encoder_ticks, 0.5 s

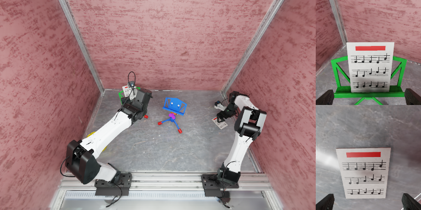R joints -20 130 106 -65 -2 -49, 415 -448 52, 1 1 -100, 49 -87 0, 90. L joints -32 82 73 -27 -50 -29, 391 213 312, 85 38 -37, 41 -91 0, 91. Camera -120 75 863, 63 -2 -78, 0 -100 3
1826,3526,3251,1304,2028,1494,90,1679,2978,2881,1740,1475,1720,91

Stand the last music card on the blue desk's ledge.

1827,3530,3239,1315,2028,1493,90,1679,2978,2881,1740,1475,1720,92
